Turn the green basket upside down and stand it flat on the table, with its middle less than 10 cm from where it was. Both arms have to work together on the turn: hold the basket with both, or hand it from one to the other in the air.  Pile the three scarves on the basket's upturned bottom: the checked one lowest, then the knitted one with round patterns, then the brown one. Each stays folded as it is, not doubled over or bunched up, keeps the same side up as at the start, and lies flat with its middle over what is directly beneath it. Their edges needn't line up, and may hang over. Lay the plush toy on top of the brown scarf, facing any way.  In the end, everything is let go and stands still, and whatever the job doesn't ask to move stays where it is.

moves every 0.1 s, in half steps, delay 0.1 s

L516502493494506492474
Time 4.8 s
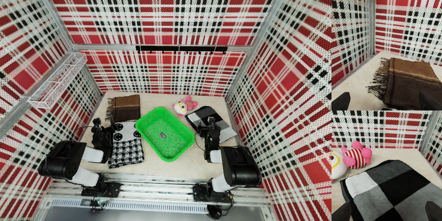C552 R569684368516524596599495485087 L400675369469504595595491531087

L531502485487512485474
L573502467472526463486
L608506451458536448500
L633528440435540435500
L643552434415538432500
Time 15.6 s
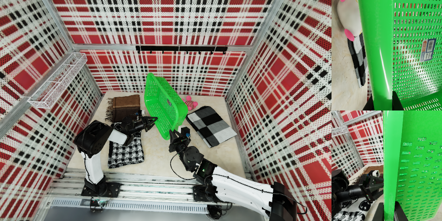C552 R506646334458504591588525540009 L486676371590501544500400501016

R498488498 L504506496
R500488498 L504506496
R500488500 L504506496
R500490500 L504506496
R500490498 L502506496
R500490498 L502506496
R500490498 L502506496
R500490500 L502506496
R500490500 L502506496
R500492498 L502506496
R500492500 L502506496
R500492500 L502508496
R500492500 L502508498
R500492500 L502508498
R500492500 L502508498
R500492500 L502508498
R500492500 L502508498
R500494500 L502508498
R500492500 L502508498
R500492500 L502506498498502502533
R500494500 L502506498498502502533
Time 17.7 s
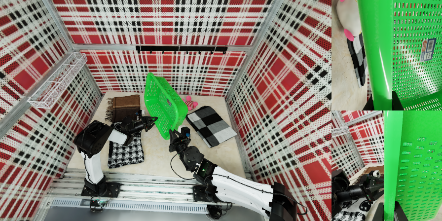C552 R506646334457503590588524541010 L486676371591501542501400500022

R500494500 L498502502496498500525
R504508504498506500491 L485492519496488494500
R506510502498506498491 L464490512496488494500
R506510504498506496491 L446490502496488494500
R512520493505506474491 L413486486496488494500
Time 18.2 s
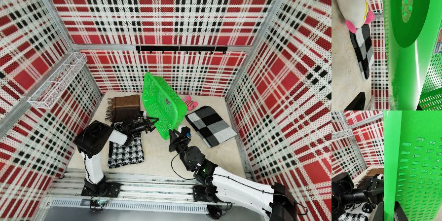C552 R505644333455501589587525543010 L487678367593504537504400500048

R515530483514508451491 L387476477498488492500
R529548471526514417491 L365466476498480500522
R547568468535522388491 L357458478498472508522
R559596467540528366491 L353466484498458538512
R552638464537528346491 L357476488497452562500
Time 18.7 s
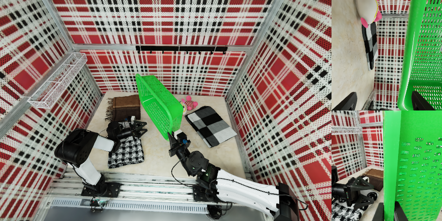C552 R505638325453494588588491547010 L464675357590511541510401504070

R546674464532526328491 L350514501486454589500
R546688462530524320491 L336564511467456604500
R550694462530522317491 L319600526449470608500
R556696461530522317491 L305606521443484609500
R561696469527520331491 L304604513442504597500
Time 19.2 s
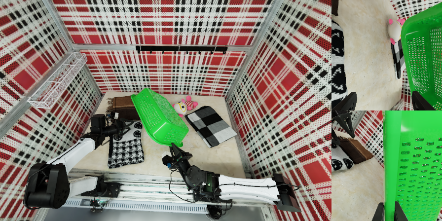C552 R506655314457507590555423533010 L439675360567554551555418514070

R569692477523518347491 L316604502442520583500
R574682491515518377491 L330596495443532567500
R578664503508518406491 L338580499448538554500
R579640511503518432491 L364554498460532542500
R579626513500518446491 L389540491467526533500
